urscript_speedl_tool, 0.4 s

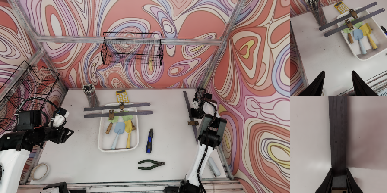R 371 885 560, -15 95 26, 99 15 2, 27. L -371 655 324, 22 80 56, 93 -1 -36, 59. Camera 910, 2 76 64, 100 -3 0

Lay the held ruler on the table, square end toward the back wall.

speedl(in_tool([-0.001, 0.000, 0.003, 0.00, 0.00, 0.00]), a=5) # right
rq_move(124) # right
speedl(in_tool([0.004, 0.001, 0.000, -0.01, 0.01, 0.00]), a=5) # left
rq_move(89) # left
